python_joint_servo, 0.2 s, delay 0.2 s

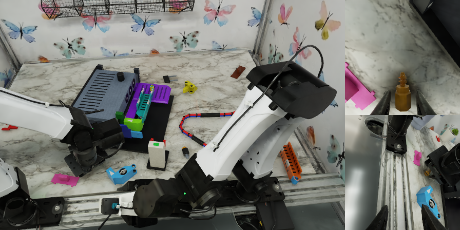R joints 111 82 26 12 37 -6, -24 34 91, 34 77 -54, 88 -6 47, 50. L joints -64 87 37 -44 -20 -101, 136 155 19, 28 20 -94, 59 -81 0, 37. Camera -307 -70 685, 69 -6 -72, -10 -100 -1
right.servo_j([1.935, 1.423, 0.462, 0.211, 0.637, -0.103])
right.gripper.move(0.050)
left.servo_j([-1.119, 1.515, 0.643, -0.762, -0.344, -1.768])
left.gripper.move(0.037)

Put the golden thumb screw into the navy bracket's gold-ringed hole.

left.servo_j([-1.106, 1.512, 0.641, -0.760, -0.345, -1.763])
left.gripper.move(0.038)
